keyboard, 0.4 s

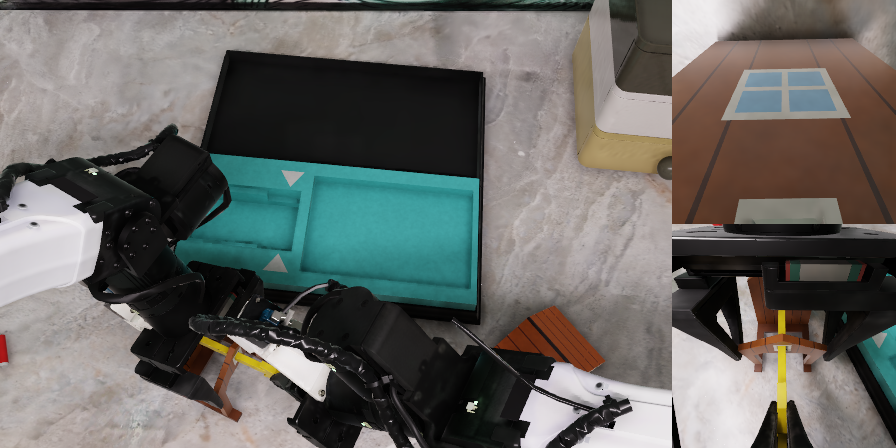R -51 634 203, -65 69 32, 43 0 90, 6. L -102 658 228, 41 89 -21, 45 0 89, 79. Camera 731, -1 87 50, 100 1 0

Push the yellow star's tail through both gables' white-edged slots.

R> a11 f1 w6 x6 L> a1 w2 x41
